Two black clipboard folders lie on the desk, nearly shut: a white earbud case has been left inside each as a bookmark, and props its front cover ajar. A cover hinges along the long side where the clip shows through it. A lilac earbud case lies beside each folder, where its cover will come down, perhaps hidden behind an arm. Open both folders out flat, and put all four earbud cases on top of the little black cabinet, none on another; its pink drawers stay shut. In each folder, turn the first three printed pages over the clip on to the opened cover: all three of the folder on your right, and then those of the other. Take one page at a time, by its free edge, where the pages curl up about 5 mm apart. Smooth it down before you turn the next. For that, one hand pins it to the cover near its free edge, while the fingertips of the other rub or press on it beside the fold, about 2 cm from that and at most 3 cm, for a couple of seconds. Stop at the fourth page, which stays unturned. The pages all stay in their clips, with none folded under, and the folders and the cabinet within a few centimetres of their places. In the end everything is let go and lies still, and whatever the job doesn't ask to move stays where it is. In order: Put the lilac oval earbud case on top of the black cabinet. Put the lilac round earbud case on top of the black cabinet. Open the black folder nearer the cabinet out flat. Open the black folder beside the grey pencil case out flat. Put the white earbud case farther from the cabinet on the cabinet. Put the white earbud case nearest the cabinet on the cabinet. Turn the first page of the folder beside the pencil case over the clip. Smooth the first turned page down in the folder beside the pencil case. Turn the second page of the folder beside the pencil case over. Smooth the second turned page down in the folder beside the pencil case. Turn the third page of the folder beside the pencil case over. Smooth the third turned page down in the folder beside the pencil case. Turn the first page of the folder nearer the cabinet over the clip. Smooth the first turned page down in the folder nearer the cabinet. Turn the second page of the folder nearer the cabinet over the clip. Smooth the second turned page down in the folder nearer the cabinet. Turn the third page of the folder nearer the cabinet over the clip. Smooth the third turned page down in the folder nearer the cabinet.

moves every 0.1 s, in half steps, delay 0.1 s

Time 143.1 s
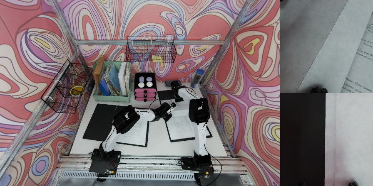C550 R586717412537586534511532406042 L557715371564566540553500415002

R499518484492500501500 L489520496495500507500
R499518484492500501500 L491520496495500507500
R499518484492500501500 L491520496495500507500
R499518484492500501500 L491518496495500507500
R499518484492500501500 L491518496495500507500
R499518484492500501500 L491520496495500507500
R499518484492500501500 L491520496495500507500
R499518484492500501500 L489520496495500507500
R499518484492500501500 L491520496495500507500
R499518484492500501500 L491518496495500507500
R499518484492500501500 L491520496495500507500
R499518484492500501500 L491518496495500507500
R499518484492500501500 L491520496495500507500
R499518484492500501500 L491520496495500507500
R499518484492500501500 L491520496495500507500
R499518484492500501500 L491520496495500507500
R499518484492500501500 L491520496495500507500
R499518484492500501500 L491518496495500507500
R499518484492500501500 L491518496495500507500
R499518484492500501500 L498504498495500507500
R499518484492500501500 L504488501495500507500
R499506494492500501500 L500460498495500507500
R499494504492500501500 L495430497
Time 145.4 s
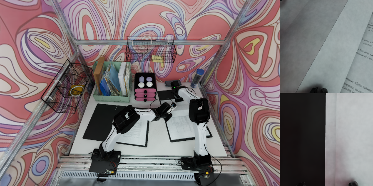C550 R586717412537586534511533406042 L557715371562568539553500415002

R497490509492500501500 L493422495
R500464510 L469418487
R501438508 L449412479506498491500
R502420510 L439406474510500486500
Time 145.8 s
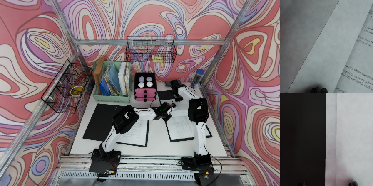C550 R586715412537588531511529405042 L552716368556575535553500415002

R509424484504502499500 L443398478513500481500
R516438454 L450396484516500477500
R522446431502504500500 L454400490516500475500
R525434433512504500500 L465404498518500474500
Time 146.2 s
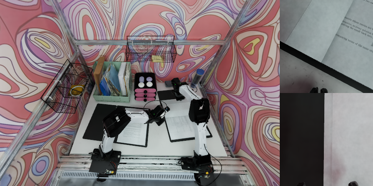C550 R587711405537589525511523403042 L536715359553578533554499416002

R526432439522504500500 L481406505518500474500
R525442437525504502500 L489408508519502472500
R519452468522504500500 L502410514518502474500
R518456474524504500500 L515412518518502474500
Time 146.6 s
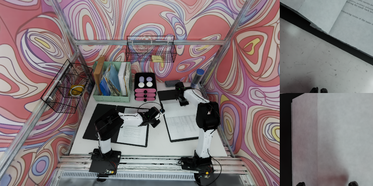C550 R591707390538589525509524403042 L528714356552578534555500416002

R519460468524504500500 L528412521518502474500
R524462441522504500500 L528414521518504474500
R522454464522504500500 L528414521518504474500
R521452470526504499500 L526416520518504474500
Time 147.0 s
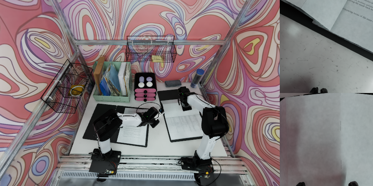C550 R594707381537589527508526404042 L528713356553577535555500416002

R522460464524504500500 L524424518514502477500
R526468440520504498500 L519446513509502484500
R522464462520504498500 L511474506505502493500
R520462466522502498500 L507490503
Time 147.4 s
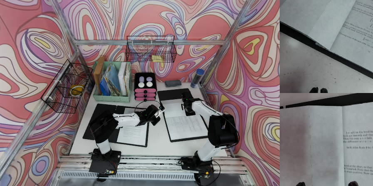C550 R597705369538588530505530405042 L531704358561569539554500416002

R521466460522502498500 L505494503
R528470438520504498500 L505494503
R521468460518502497500 L503496504
R520468462518502497500
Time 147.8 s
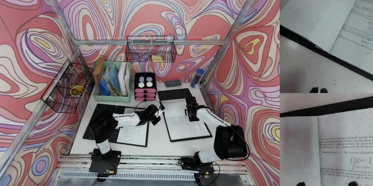C550 R600705359538587533504534406042 L532703359562569539553500415002

R521474456518502497500
R527478434516504497500 L498504498
R522474455516502499500 L498504498
R521474456516502499500 L498504498
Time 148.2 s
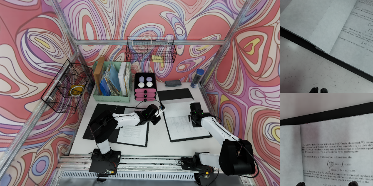C550 R604703348539585536502539408042 L532703359562568539553500415002

R519482448512500498500 L498504498
R522486429512500498500 L498504498
R515482449510500498500 L498504498
R515490449512498500500
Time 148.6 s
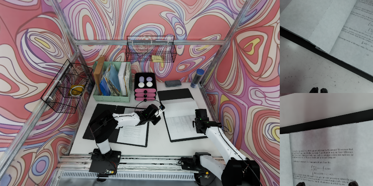C550 R608702337540583539500543410042 L532703359562569539553500415002

R516500444512498500500
R520508431512500500500
R511498457510498498500
R503510485512494498500
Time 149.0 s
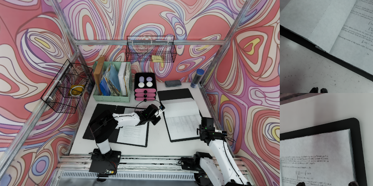C550 R611704327541581542497548412042 L532703359561569539553500415002

R498524502514494500500
R499534506518494499500
R503516516524496498500
R505498528528496495500
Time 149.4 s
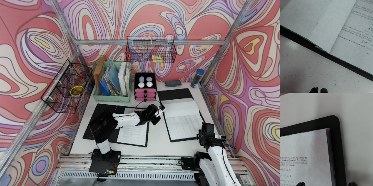C550 R610712323539582542498546411042 L532703359561569539553500415002

R506492531524498496500
R504492532520498496500
R503492530518498497500
R503494528516498497500
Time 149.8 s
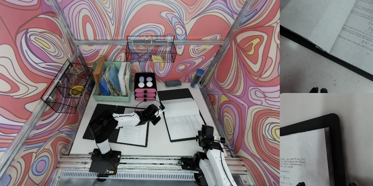C550 R610715324539579546499551414042 L532703359561569539553500415002

R503494526516498497500
R505490526516498497500
R505486526516498497500
R504480524514500498500
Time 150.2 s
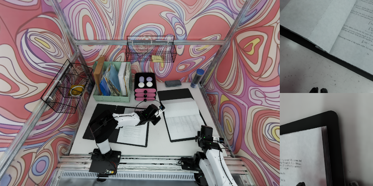C550 R610717325539579547499552414042 L532703359561569539553500415002

R504480522513500496500
R504480522513500496500
R506478521513500496500
R505482517511500496500
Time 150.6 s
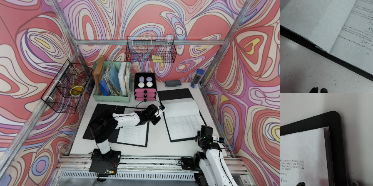C550 R610717326539578549499553415042 L532703359561569539553500415002

R504486511508500499500
R503490506
R502494502
R498496502
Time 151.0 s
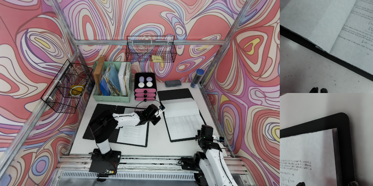C550 R611715327540576551500556417042 L532703359561569539553500415002

hold
hold
hold
hold
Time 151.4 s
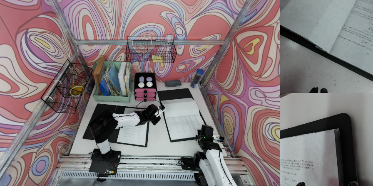C550 R611715327540576552500557418042 L532703359561569539553500415002

hold
R500496502
R489496506500494500500
R479496510500488500500
R473498511500484500500
R470500512500484500500
R470500512500484500500
R467500510500482500500
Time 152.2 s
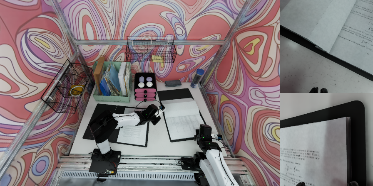C550 R607714329535575555507557418042 L532703359561569539553500415002

R469496510500492500500
R469490510
R473486511500506500500
R485486507500514500500
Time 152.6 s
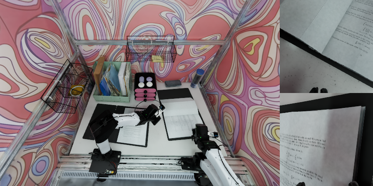C550 R600714332530575559515557419042 L532703359561569539553500415002

R492492501500516500500
R501496496500516498500
R503496495500516498500
R502496498500514498500
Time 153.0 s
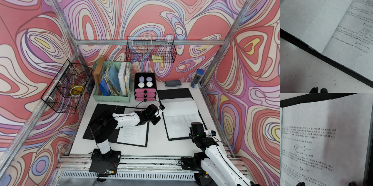C550 R597712333530576558513557419042 L532703359561569539553500415002

R498494498500512498500
R496494499500512498500
R502496498500512498500
R507498495499512496500
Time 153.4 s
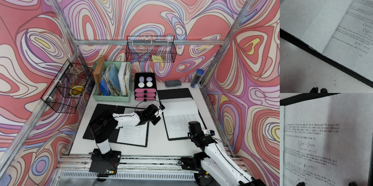C550 R595711334531576558512557419042 L532703359561569539553500415002

R511502492499510496500
R509502492497508496500
R509502492497508496500
R509502494497506496500
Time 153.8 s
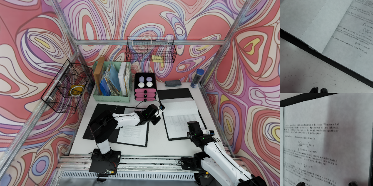C550 R595711334532576557510557418043 L532703359561569539553500415002

R507500495
R506500497
R504500497
hold
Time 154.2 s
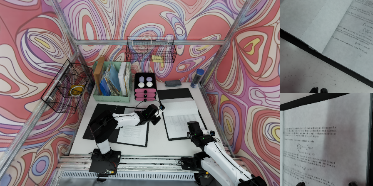C550 R596711334534576556509556418043 L532703359561569539553500415002

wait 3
R517504495500506500500
R535508490500512500500
R531510490500510500500
R528514489498506500500
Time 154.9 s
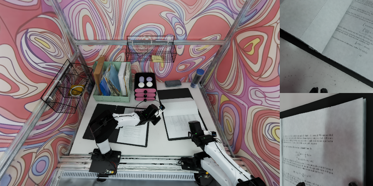C550 R599710333538575553504556418043 L532703359561569539553500415002

R524520488498502500500
R526522485496502503500
R520522488496500503500
R507518493
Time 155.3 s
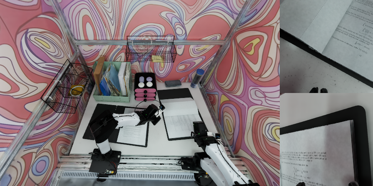C550 R605711331542575551499557418043 L532703359561569539553500415002

R501520494498494502500
R501522492498494502500
R502526489
R502526487498496502500
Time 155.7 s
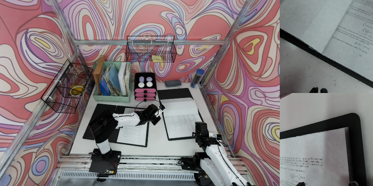C550 R607712330543575550498556417043 L532703359561569539553500415002

R500524490
R499520494
R495516497
R494514499498494502500
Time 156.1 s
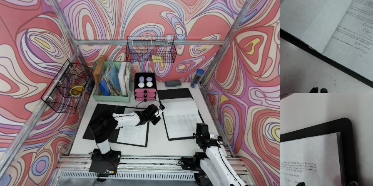C550 R608713328543575549497556417043 L532703359561569539553500415002

R492514499498494502500
R492514499498494502500
R492514499500494502500
R494512499
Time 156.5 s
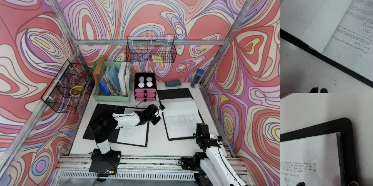C550 R608714328543576550497556417043 L532703359561569539553500415002

R496508501
hold
hold
hold
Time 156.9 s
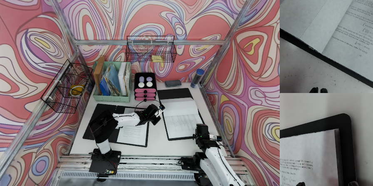C550 R607715328541576551499556417043 L532703359561569539553500415002

hold
hold
hold
R500502500
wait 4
R489500504500494500500
R475500510500488500500
R466500512500482500500
R462500513500480500500
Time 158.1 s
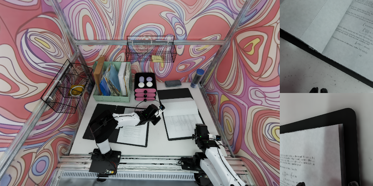C550 R604715330538575554504557418043 L532703359561569539553500415002

R463500511500480500500
R461500511500480500500
R468494512500490500500
R472488513500500502500
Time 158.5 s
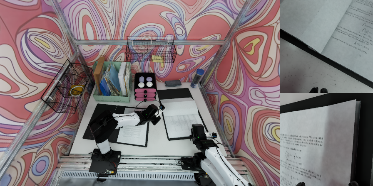C550 R598715331531576557514556418043 L532703359561569539553500415002

R478480516502510502500
R484468523504516501500
R484464523506520499500
R485466521506520499500
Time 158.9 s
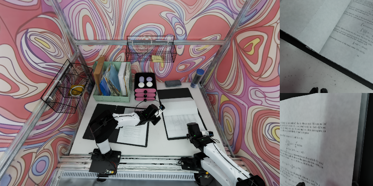C550 R594715333531577556513554417043 L532703359561569539553500415002

R494472513506518499500
R505480505504514499500
R510484500504512497500
R508488501502508498500
